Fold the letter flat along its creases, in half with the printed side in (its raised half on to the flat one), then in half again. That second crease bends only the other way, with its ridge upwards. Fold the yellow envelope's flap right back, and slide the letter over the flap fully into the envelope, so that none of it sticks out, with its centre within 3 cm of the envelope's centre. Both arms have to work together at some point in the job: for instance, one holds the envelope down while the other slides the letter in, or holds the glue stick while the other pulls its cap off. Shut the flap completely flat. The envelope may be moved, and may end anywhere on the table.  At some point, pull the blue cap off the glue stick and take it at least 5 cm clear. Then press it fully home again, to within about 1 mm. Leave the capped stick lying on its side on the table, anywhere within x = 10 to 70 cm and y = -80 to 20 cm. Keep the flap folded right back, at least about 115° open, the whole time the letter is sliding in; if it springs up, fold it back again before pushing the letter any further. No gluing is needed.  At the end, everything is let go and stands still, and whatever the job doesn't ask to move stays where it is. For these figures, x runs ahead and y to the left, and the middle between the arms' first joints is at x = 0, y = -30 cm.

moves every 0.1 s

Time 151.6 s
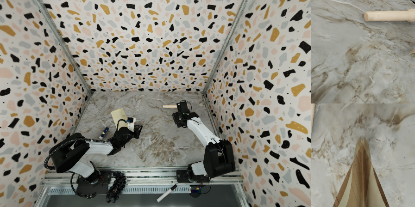C551 R541688367488586550533551420002 L474692357553535577584465458026

R502485526524504509500 L468517511487484500500
R502484528526505510500 L465514513486483499505
R503482532530505511500 L464513514485482499505
R503482527526504510500 L470511512487485500500
R504481529528504510500 L469506515487483498500
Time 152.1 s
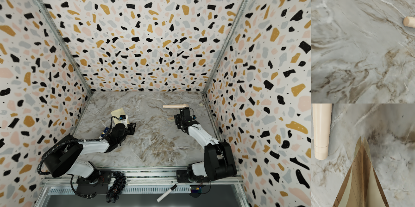C551 R544693371486575565523566429002 L461695362538545581588457482033

R504477534532505511500 L467506516486482498500
R503480528528504509500 L472505514489484499500
R505493523528504509500 L469505514488483498507
R506501521530504510500 L468507513487483498507
R506501517528503509500 L472505512488485499500
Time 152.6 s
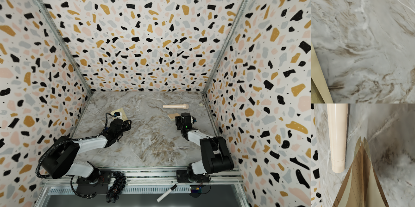C551 R547701377486558580512581443002 L449696368524554581587451507040

R503486516524502507500 L470503513488484498505
R499465518522500505500 L472504511488485498500
R499466513517500504500 L471505511488485498500
R499473509514500503500 L474505510488486499500
R500477507511500502500 L481506507489489500500
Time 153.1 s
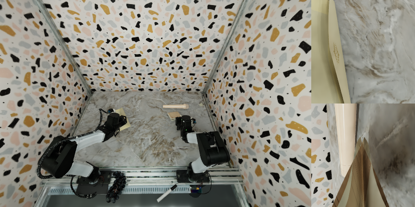C551 R547701380486549586509587452002 L440694373514560579582448525044

R500479506510499502500 L485507506490491500500
R500482504509499502500 L486510504490492501500
R500484503508500501500 L487512503490493501500
R499486503506500501500 L489511503491494502500
R499488503505500501500 L490509504491495502500
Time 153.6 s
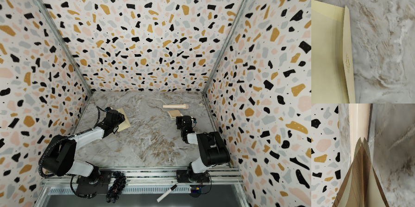C551 R547697381485542589508591458002 L435693376508564576577448536044

R499492502503500501500 L490508504492495501500
R499497501 L492508503492495501500
L495510500493497502500
L497511499493498502500
L498510499494499503500
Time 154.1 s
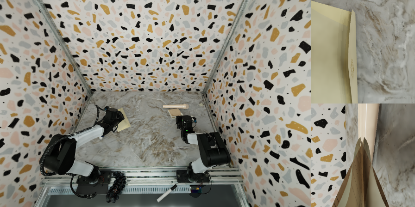C551 R547695382485540591507592461002 L433693377506566575576448540044

L498509499495499502500
L498509500495499502500
L498507500496499502500
L498505499497499502500
L498502499
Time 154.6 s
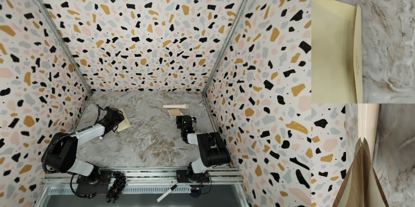C551 R547695382485540591507592461002 L433695376505570572576451542044

hold
hold
hold
L499499501
hold
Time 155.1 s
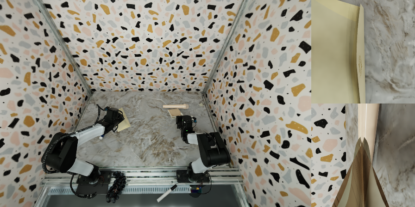C551 R547695382485540591507592461002 L433695376504570571577452543044

hold
hold
hold
hold
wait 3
L499500510504499498500
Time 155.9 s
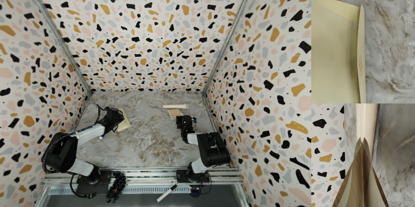C551 R547696382485541590507591460002 L433695376504570571577452543044

L498500520507497497500
L496504525510496496500
L494505525512495495500
L493507523514495494500
L491513518514495494500
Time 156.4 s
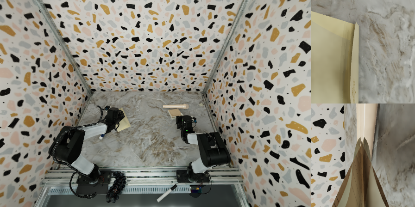C551 R547696382485541590507591460002 L431699385503562578572445542044

L493512509510496496500
L495505504507498497500
L501499507506499498500
L504503509505499498500
L505512510
